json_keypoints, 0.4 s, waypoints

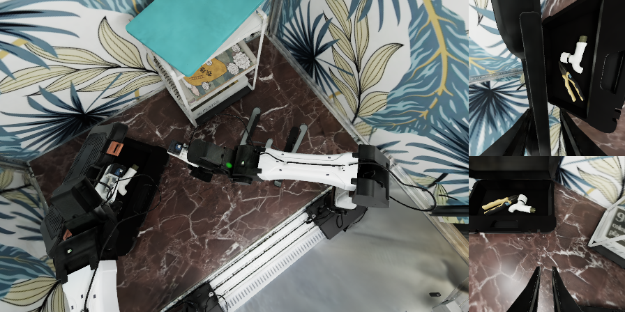R 373 39 165, 55 43 -72, 62 -79 0, 19. L 412 305 224, 62 30 -73, -61 -40 -68, 40. Camera 177 24 814, 20 -16 -97, -56 -83 2
{"right": {"points": [306.5, -13.1, 250.8, 360.4, 54.1, 165.0, 384.6, 23.2, 164.9]}, "left": {"points": [337.6, 269.3, 311.4, 393.4, 293.4, 203.7, 429.7, 317.5, 244.5]}}

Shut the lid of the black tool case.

{"right": {"points": [306.5, -13.2, 250.7, 360.7, 53.8, 165.0, 384.4, 23.5, 165.0]}, "left": {"points": [297.1, 241.0, 254.8, 360.2, 269.4, 152.4, 392.5, 293.2, 196.2]}}
